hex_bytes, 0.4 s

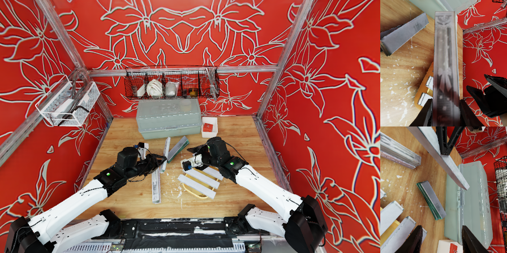R -16 642 396, -72 49 49, -12 -78 61, 48. L -149 656 375, 68 49 54, 56 -83 4, 32. Camera 859, -2 74 67, 100 3 0

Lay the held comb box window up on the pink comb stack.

82E68E7629A6597A5376F7096BB75DA38865930B93
